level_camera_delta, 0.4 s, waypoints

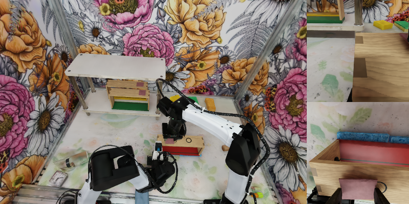R 106 658 383, -6 100 -1, 100 6 2, 43. L 47 737 378, 3 19 98, 100 1 -3, 7. Camera 790, 3 72 69, 100 -4 0

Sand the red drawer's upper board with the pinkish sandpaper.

R455516503498503497489 L488527495495502516493
